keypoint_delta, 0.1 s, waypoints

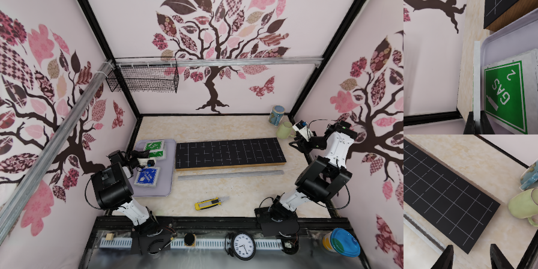R 452 692 477, -43 71 56, 77 -4 64, 43. L -337 809 502, 48 33 81, 7 91 -41, 6. Camera 902, -2 79 61, 100 3 0

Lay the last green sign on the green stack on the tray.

R499500499498500499505499504 L510511497495498504495508499
